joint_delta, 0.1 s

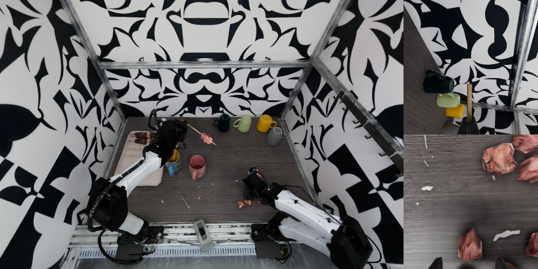R joints 37 56 27 -42 15 34, 181 -223 44, 41 -1 -91, 1 -100 2, 50. L joints -26 87 64 9 -7 -86, 447 105 279, 91 -33 -25, 20 -18 96, 3. Camera -128 41 909, 62 -2 -78, -2 -100 1

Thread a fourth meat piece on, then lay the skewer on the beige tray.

R491513474545493493494 L500500500500500500497
